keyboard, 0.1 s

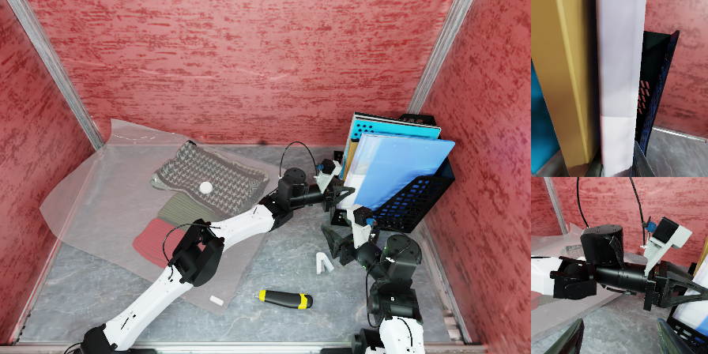R 178 659 397, -50 17 85, 87 1 50, 60. L 247 713 550, 98 -2 20, 20 -15 -97, 23. Camera 872, 0 77 64, 100 -1 0

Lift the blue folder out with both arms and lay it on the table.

R> x1 L> a2 r12 l1 x5
